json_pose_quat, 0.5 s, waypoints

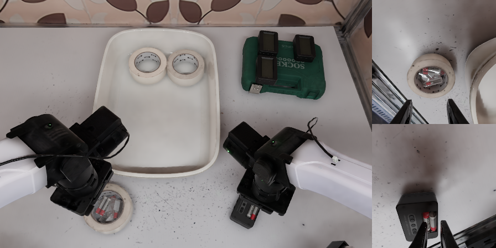R 156 -195 52, -7 -11 -99, -53 -84 13, 15. L 168 166 114, 0 4 -100, 90 -43 -2, 46. Camera 0 2 729, 47 -5 -88, -4 -100 4
{"right": {"position": [0.156, -0.195, 0.052], "rotation": [0.061, 0.958, -0.279, -0.020], "gripper": 0.015}, "left": {"position": [0.168, 0.166, 0.114], "rotation": [0.018, -0.846, -0.533, -0.013], "gripper": 0.046}}

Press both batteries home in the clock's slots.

{"right": {"rotation": [0.060, 0.958, -0.279, -0.016], "gripper": 0.014}, "left": {"position": [0.169, 0.164, 0.123], "rotation": [0.007, -0.844, -0.536, -0.012], "gripper": 0.045}}
